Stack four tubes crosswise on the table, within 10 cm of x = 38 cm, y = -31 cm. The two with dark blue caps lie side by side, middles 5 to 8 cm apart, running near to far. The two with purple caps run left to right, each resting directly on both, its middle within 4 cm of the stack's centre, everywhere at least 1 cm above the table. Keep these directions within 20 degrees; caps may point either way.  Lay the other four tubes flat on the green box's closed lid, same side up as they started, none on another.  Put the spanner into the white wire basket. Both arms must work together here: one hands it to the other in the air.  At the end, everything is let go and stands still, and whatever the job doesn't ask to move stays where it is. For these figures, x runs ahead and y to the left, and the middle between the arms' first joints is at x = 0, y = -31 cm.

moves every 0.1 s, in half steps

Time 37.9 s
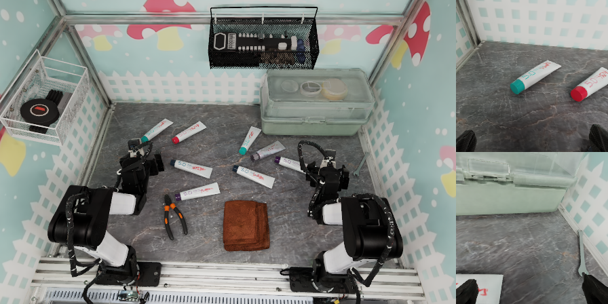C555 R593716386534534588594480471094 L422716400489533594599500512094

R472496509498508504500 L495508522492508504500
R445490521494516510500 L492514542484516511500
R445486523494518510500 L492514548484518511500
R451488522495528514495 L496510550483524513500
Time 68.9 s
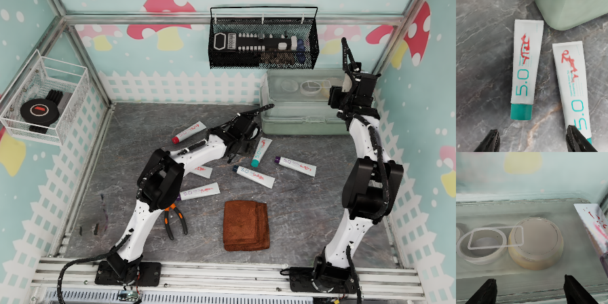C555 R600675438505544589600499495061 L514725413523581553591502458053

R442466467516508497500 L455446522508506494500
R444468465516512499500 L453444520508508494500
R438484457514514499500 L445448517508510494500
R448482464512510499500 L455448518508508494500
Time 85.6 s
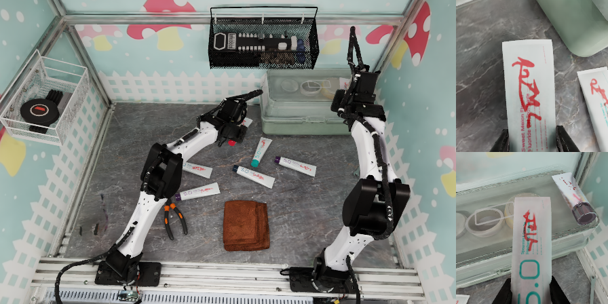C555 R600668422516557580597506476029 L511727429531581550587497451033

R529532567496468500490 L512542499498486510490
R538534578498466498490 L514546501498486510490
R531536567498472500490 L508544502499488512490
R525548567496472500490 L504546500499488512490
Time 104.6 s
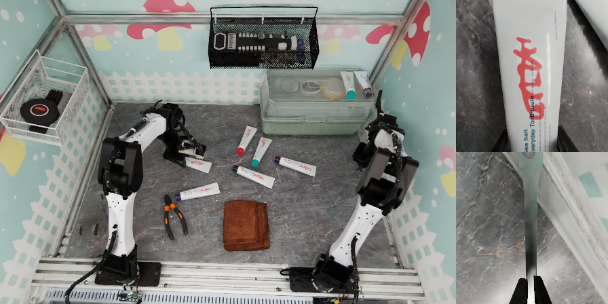C555 R631732393509598516581503441008 L458731398523597492473498404032

R456436506517486487493 L512478501492456510490
R439416515525480481493 L518474505495450512490
R449426518525484483493 L520474507498460510490
R449442524527482481493 L526482507498458510490
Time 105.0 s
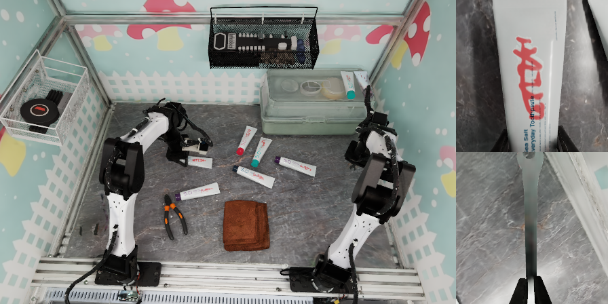C555 R621724393512596525586502449008 L459730398519598492493494400032

R449462522527482481493 L528486507498452510490
R441474513525480479493 L531490511501444512490
R435468521529478477493 L533494512503442512490
R439460529535478474493 L531496517506440510490
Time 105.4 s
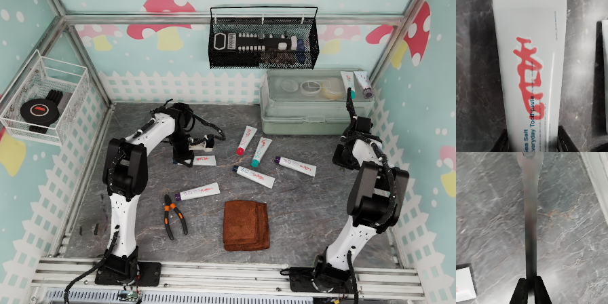C555 R609724391515593533591499459008 L463730397514599494516492402032

R445460531537478472493 L531498521508438510490
R451462530537478472493 L529500521510436508490
R453462532537478472493 L529500519510436508490
R455460532535478474493 L531502517512436507490
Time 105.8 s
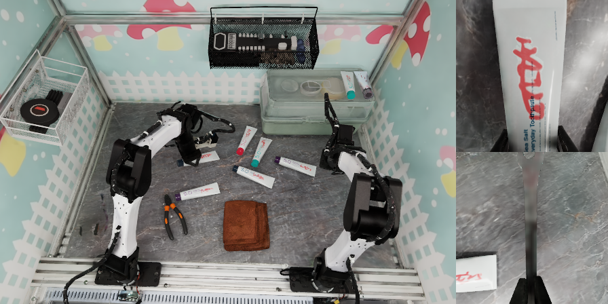C555 R598723392519587545596493472008 L466731398510600499543495410032

R455458532535478474493 L531498517512436505490
R455456530537478474493 L531498517514436503490
R455456528537478474493 L529496517516436503490
R455454528535476474493 L529494517516436501490
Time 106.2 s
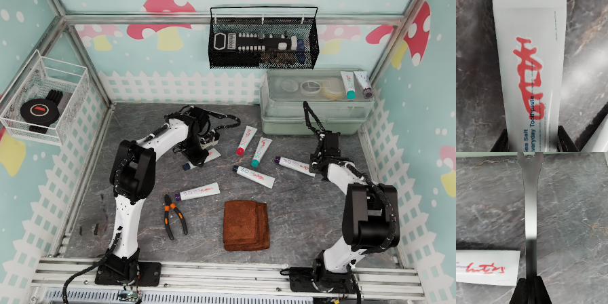C555 R589722392521580556598486484008 L470732398505600503567499425032

R457452530537476476493 L531490519518436501490
R457452528537476476493 L533486518520436499490
R457452526537476476493 L533488518520436497490
R455450528535476476493 L531490517520436495490
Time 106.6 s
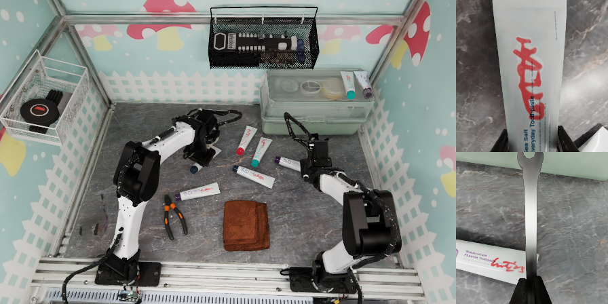C555 R581721392520572566597477497008 L475733397502600509584503447032

R455448528537476478493 L529492519522436495490
R455446526537476478493 L529496519522438493490
R455446524537476478493 L529498521524438491490
R453444524537476480493 L527504521524438489490
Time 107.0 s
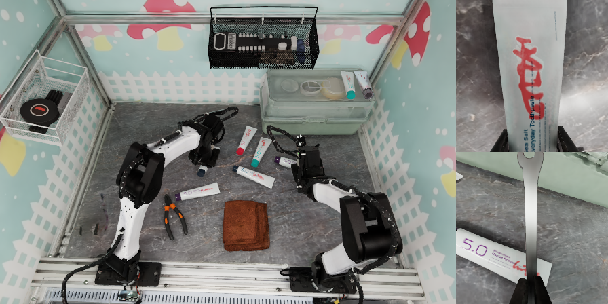C555 R573720393516564575594466509008 L478736397500599514596504472032

R453444524537474480493 L523508521523436487490
R453442522535474480493 L521518523522452489490
R453442522535474482493 L519528525520468493490
R451440520537474482493 L517528527518482495490
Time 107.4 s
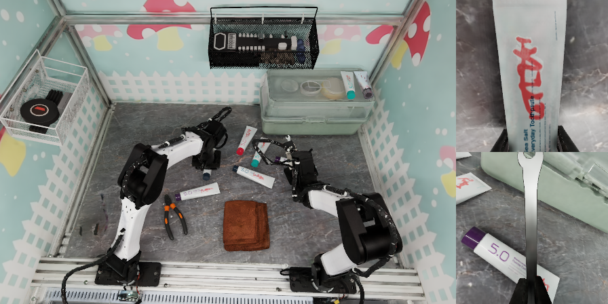C555 R565719393510556582588456519008 L480740397500598518600501492032

R451442518537474482493 L515530523514488497490
R449442518535474482493 L511526520512492499490
R449442518535472484493 L509522516510494502490
R447448519533472484493 L506520510506496502518
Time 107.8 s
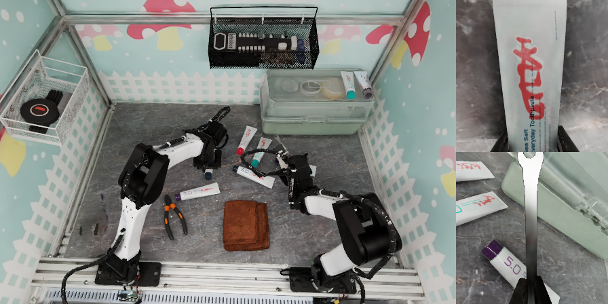C555 R558715394503546588580446526008 L481741399501598522600500494034

R445454515531470485493 L504520508504496502518
R441460515529470485493 L504520506504496504513
R439464513529468485493 L504518506504496504500
R443466515527470487493 L506490508508498500500
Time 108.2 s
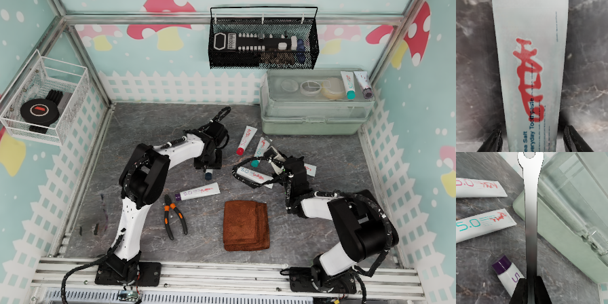C555 R550713394494539592570436532008 L481741399501597523600501495049

R449466514526474489493 L506466510508498498500
R455464514524478493493 L506450508510500496500
R463466512520482495493 L504442508510500496500
R467470514518484497493 L504432508510500494500
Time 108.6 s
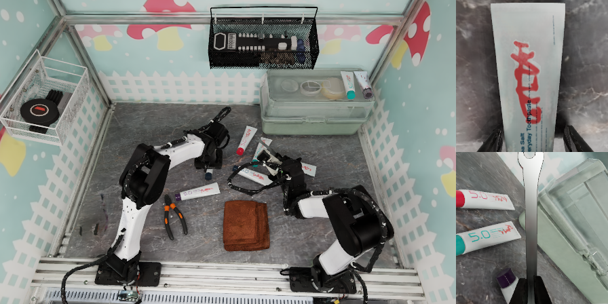C555 R545712395487534593563430534008 L482741399501597524600500496049

R469472515518486499493 L504422508512500493500
R471476517516486499493 L506416508512500493500
R471472517516488501493 L506418510512500493500
R473466517516490501493 L506422510512500493500
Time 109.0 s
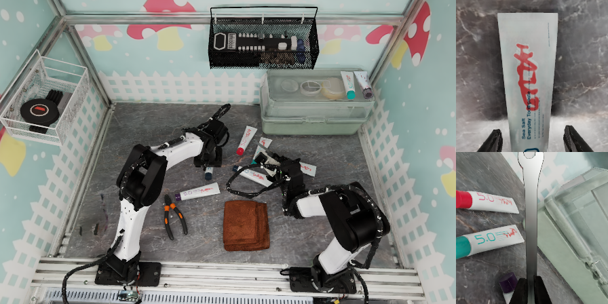C555 R543713395484534593559428536008 L482737399502597525600500496049

R473464519516490503493 L506426508512500493500
R473464519516490503493 L504426508512500493500
R473464521516490503493 L506424508512500493500
R475462521516492505493 L506428510512500493500
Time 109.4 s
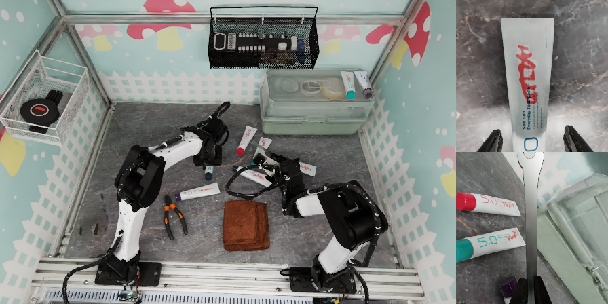C555 R541713396482533593557427537008 L482734399502596526600499496049

R477462519516494505493 L506434510512500493500
R479462517516494505493 L506440510512500493500
R481464515514494507493 L504442508510500496500
R483464515514496507493 L504444508510500496500
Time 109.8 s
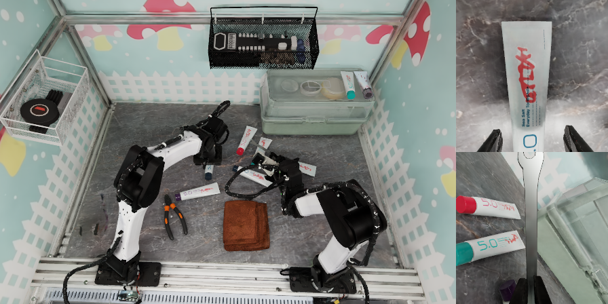C555 R540713396481532593556426537008 L482733399502596527600499496049

R483466515512496507493 L504444508510500496500
R487470513512496505493 L506448510510500494500
R490480508508498504493 L504466508508500496500
R496492504 L500490502
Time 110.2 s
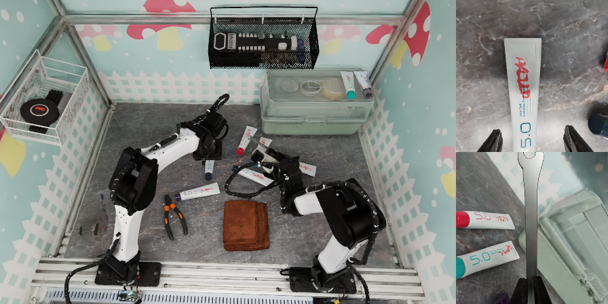C555 R539709398479526594557425534008 L483725401505595532600496496049

L498508498
L498512496
L498512496
L498512496
L498510496
L498510496
L500510496
L498510498
L500508498
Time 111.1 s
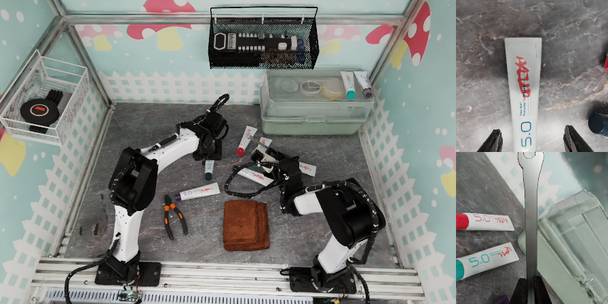C555 R538708398478526594557425534008 L483726401505595532600496496049

L500508500
L500506500
L500506500
L500506500
L500506500
L500504500
L500504500
L500504500
L500504502
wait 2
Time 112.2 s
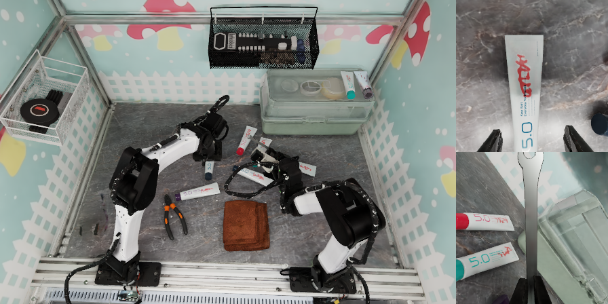C555 R538708398478526594557425534008 L482727400505595531600497496049

hold
L502496502
hold
L508480502506512490500
L516464503509524482500
L524452503513536473500
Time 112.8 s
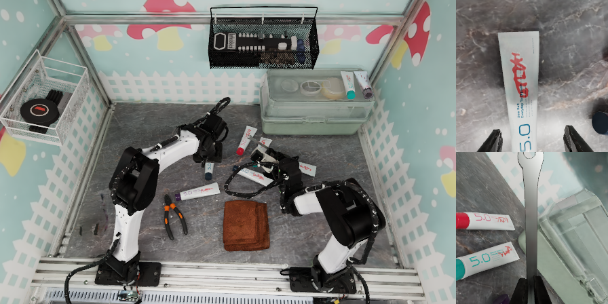C555 R538709398479526594557425534008 L483728399508595530599494490049

L532428506518542465500
L537416514524544461500
L541416514526546459500
L545424510526550459500
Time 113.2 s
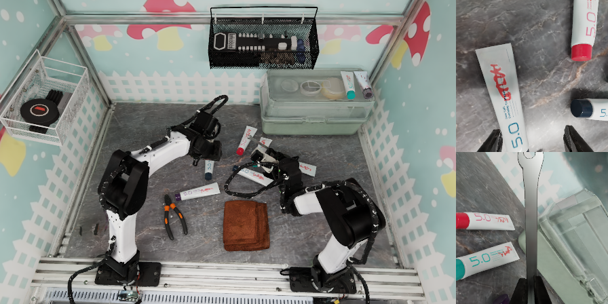C555 R538709398479526594557425534008 L486722400528590533594482472049

L544428508524550459500
L544426508524550459500
L544422508526552457500
L544418504528552457500
